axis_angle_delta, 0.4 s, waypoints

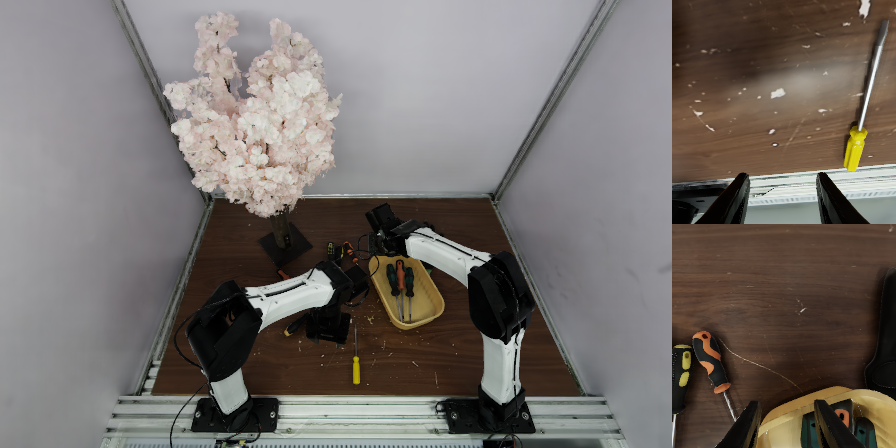R 448 -81 102, 54 -1 -84, 0 -100 1, 38. L 157 86 74, -22 4 -97, -17 -99 0, 49. Camera -116 65 881, 64 0 -77, 0 -100 0

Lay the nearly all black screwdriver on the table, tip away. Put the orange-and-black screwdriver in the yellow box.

right position: 2.3 8.1 -2.8; rotation: 0.01 0.18 0.98 21.6; gripper: 3.8
left position: 5.1 8.6 0.5; rotation: -0.15 -0.30 -0.94 33.1; gripper: 5.0
